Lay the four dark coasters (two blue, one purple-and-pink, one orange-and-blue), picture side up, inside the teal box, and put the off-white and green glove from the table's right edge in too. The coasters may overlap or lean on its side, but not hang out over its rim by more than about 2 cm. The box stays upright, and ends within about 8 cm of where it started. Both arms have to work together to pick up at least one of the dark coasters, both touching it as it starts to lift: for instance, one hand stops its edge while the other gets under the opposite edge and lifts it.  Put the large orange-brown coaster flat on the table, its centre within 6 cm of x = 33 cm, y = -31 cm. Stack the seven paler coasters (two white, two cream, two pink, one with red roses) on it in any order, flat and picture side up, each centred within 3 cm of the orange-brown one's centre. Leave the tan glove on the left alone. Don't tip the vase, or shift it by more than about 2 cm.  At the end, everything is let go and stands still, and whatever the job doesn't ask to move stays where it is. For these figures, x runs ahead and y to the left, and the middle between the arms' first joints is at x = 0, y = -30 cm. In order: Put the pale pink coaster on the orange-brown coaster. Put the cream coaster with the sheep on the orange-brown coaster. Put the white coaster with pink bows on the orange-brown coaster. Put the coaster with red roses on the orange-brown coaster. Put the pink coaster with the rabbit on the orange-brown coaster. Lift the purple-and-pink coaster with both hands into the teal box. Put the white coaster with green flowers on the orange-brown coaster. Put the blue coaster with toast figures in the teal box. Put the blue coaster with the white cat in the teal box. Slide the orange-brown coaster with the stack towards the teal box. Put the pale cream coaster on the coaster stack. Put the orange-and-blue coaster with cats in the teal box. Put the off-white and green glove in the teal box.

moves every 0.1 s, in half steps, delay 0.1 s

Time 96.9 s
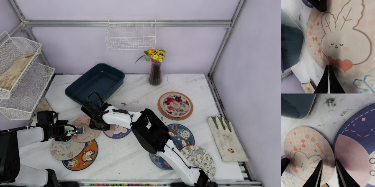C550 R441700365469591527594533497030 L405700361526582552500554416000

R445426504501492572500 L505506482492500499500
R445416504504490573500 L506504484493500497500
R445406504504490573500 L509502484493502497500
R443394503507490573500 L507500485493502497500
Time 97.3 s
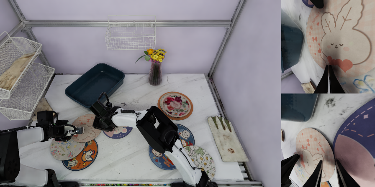C550 R441699366452583526586552494030 L405700361526581552500554416000

R442382501508490575500 L507498485493502497500
R449372504510490574500 L507496485493500497500
R458358510511494572500 L508494487495500496500
R465360520515496560495 L506496488
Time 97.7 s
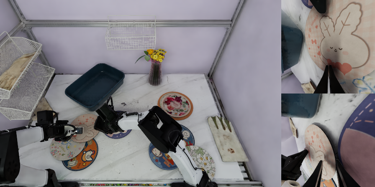C550 R437698363433570523571570493030 L405700361526582551500553415000

R472370522515498553495 L506494488495500496500
R479388522515500546500 L506494488493500497500
R480400521514500537500 L506496488493500497500
R479406522513500530500 L508496487493500497500
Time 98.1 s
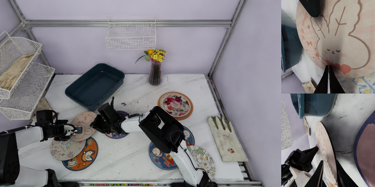C550 R433694362422559523559581494026 L405699361526582551500553415000

R480410524514500527485 L506496488
R486422522513500522485 L506498488
R493434522513502518481 L508500487495500496500
R501444519512502514488 L508504487495500496500
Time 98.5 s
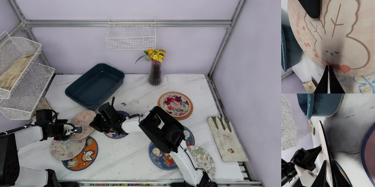C550 R430689363418552523552585496007 L405697361526581552500554416000

R508456514507502507493 L504488488496500498500
R522486507501504494500 L499478488497500500500
R525478504499504496500 L487458470
R527474503497504495500 L476442458
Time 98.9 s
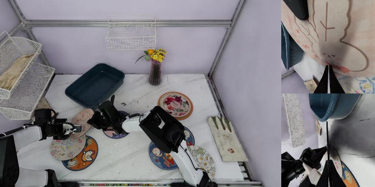C550 R429685364415547524548588498002 L405696360526582550500552415000

R529470504497504495498 L469436463
R533428506500504500498 L463408472509500503500
R536390509505504507498 L462390473509502503500
R534394513506506508498 L473406485511504505500
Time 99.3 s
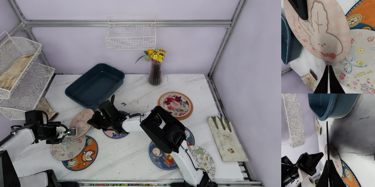C550 R429683363415547522548588497002 L400687352527584548503549413000

R530412518507506507498 L485438493509504503500
R528446519507506503498 L498472497507504503500
R529468521503508498498 L493478505508502504500
R528470519503508498498 L488474514512500506500
